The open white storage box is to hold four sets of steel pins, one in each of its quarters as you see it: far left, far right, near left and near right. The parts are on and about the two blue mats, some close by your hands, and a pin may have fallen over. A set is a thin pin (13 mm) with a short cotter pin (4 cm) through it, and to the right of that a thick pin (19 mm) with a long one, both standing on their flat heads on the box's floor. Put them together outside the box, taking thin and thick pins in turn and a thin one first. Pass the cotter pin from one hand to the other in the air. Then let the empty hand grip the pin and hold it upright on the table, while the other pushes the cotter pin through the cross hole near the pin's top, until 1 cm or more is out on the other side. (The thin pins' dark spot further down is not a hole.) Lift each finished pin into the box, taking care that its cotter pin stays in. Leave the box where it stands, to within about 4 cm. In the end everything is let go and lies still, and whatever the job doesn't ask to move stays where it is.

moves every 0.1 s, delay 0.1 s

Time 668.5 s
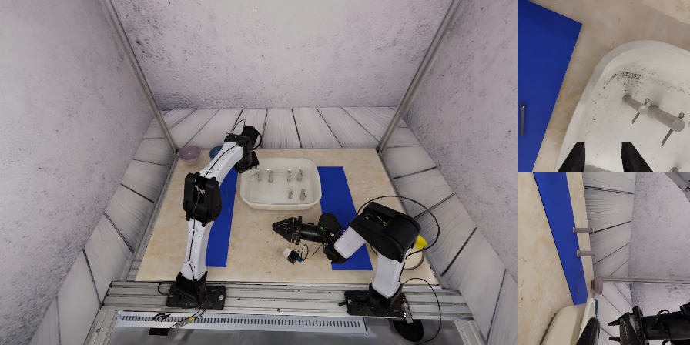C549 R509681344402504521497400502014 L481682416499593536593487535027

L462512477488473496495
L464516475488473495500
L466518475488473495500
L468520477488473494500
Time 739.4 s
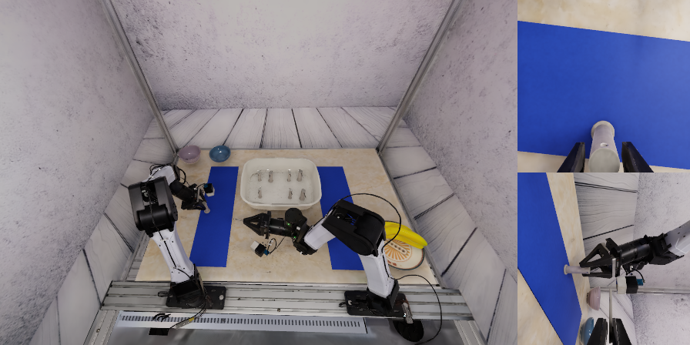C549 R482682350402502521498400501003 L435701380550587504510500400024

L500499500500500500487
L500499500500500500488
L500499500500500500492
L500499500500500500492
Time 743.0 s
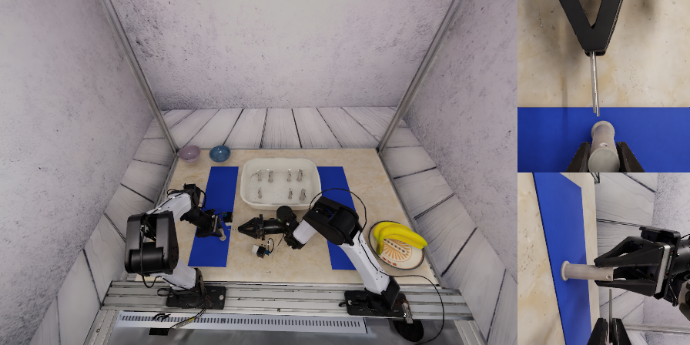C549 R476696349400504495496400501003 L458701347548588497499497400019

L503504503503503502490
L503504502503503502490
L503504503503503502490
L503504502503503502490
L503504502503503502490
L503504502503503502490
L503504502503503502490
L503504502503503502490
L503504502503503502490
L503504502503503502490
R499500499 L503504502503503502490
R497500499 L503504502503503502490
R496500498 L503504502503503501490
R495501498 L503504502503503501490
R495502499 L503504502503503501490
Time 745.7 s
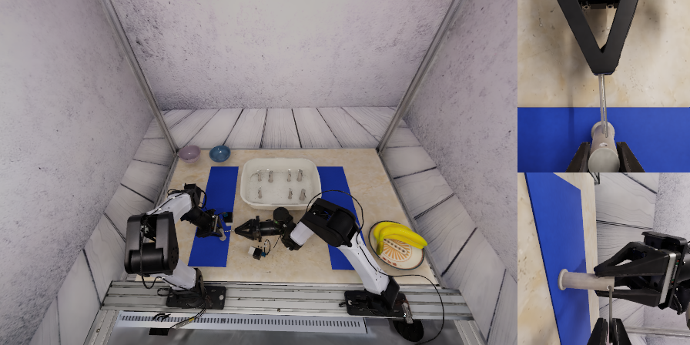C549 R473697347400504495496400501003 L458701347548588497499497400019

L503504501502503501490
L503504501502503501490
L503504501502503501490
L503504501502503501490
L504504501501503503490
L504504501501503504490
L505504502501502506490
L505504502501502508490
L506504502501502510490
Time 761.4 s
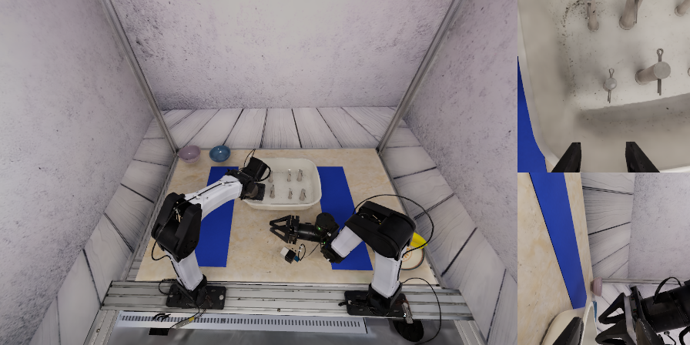C549 R507681344402503521497400501039 L491687385509588547598501479035

L460481478501496499500
L469481485502497499500
L471480484502498499500
L470483482501498499500
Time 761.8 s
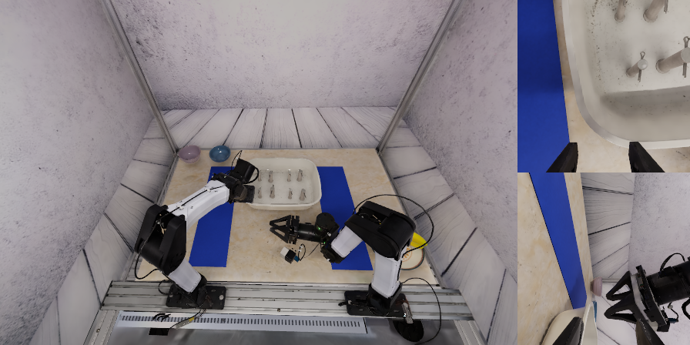C549 R507681344402503521497400501039 L481683380507587548599501485039

L461484477500497499500
L470484482
L472483481501498498500
L471485479500499499500
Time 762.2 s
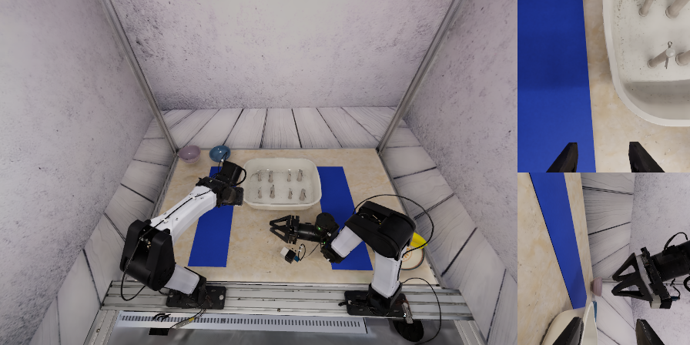C549 R507681344402503521497400501039 L471680375504587549599501490039

L465487476499498499500
L472487480
L478488482500500499500
L482491483
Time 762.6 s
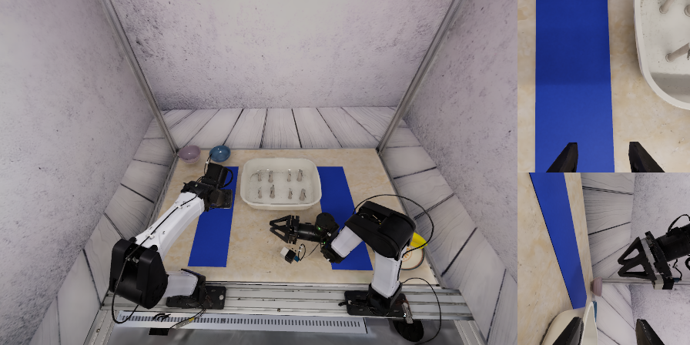C549 R507681344402503521497400501039 L461676370502587550600501494039

L482492483499501499500
L484491485
L488492487500501498500
L491493489
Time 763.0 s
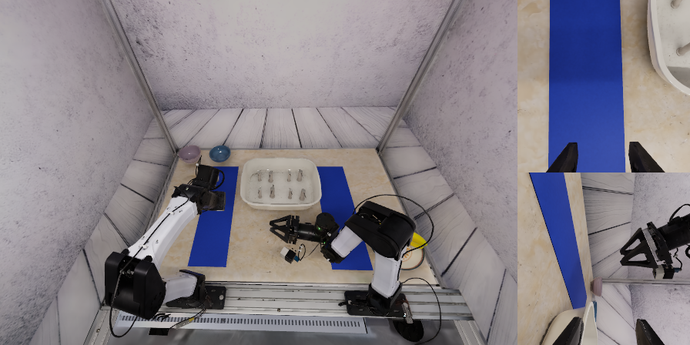C549 R507681344402503521497400501039 L455675367501587549600502496039

L493493490
L493493491
L493493491
L493493490501501498500
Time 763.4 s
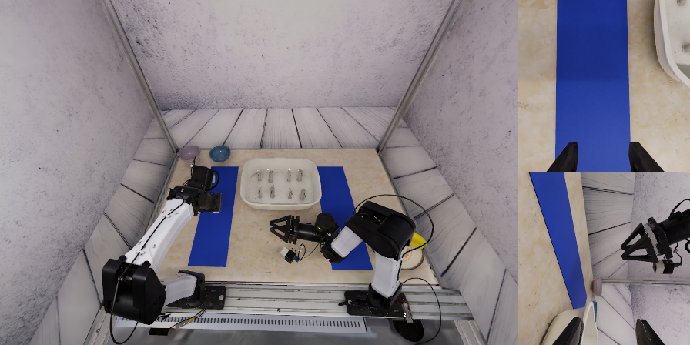C549 R507681344402503521497400501039 L452674365500587549600502497039

L496494492
L498494493
L500495495
L500495496
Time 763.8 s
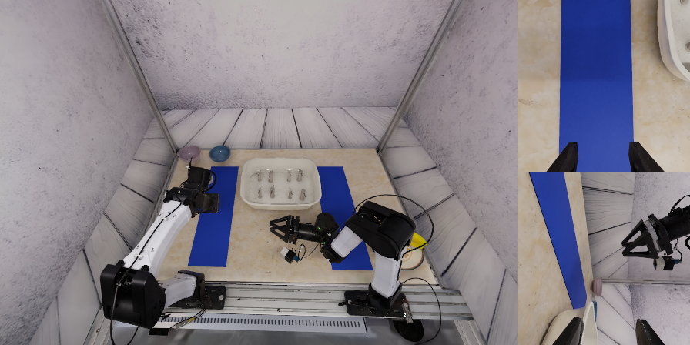C549 R507681344402503521497400501039 L450674364500587549600502497039

L500495496
L500494496
L500495496
L501497498
hold
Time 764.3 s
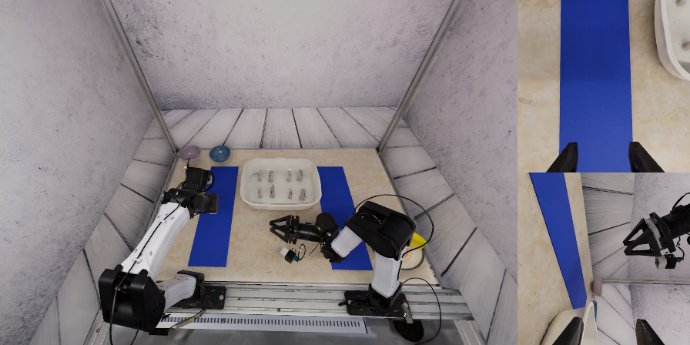C549 R507681344402503521497400501039 L450673363502587550600500496039

hold
hold
hold
hold
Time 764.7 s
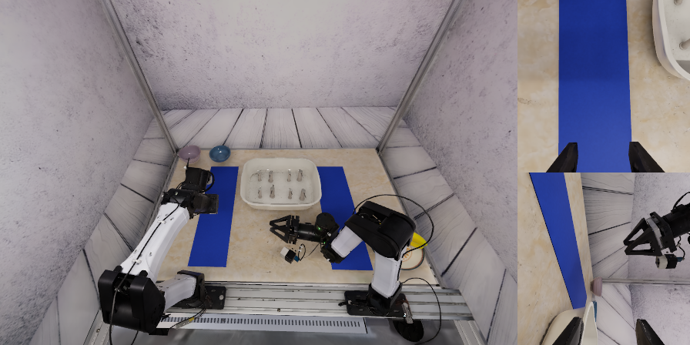C549 R507681344402503521497400501039 L451673363502587550600500496039

hold
hold
hold
hold
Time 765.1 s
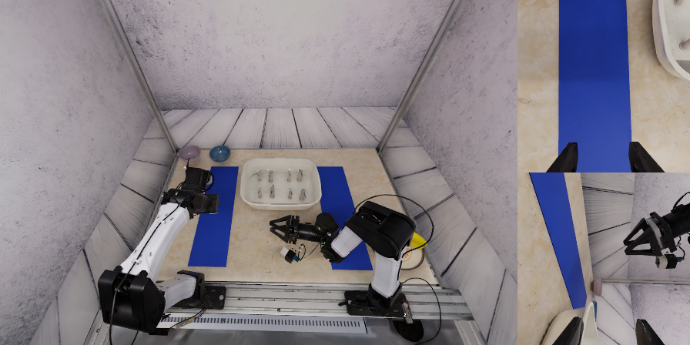C549 R507681344402503521497400501039 L451673363502587550600500496039

hold
hold
hold
hold
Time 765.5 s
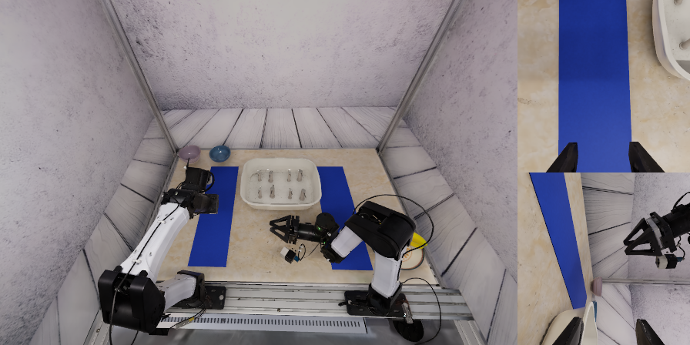C549 R507681344402503521497400501039 L451673363502587550600500496039

hold
hold
hold
hold
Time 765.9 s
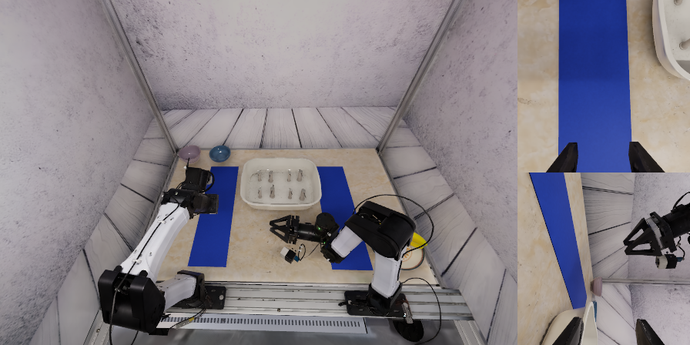C549 R507681344402503521497400501039 L451673363502587550600500496039

done
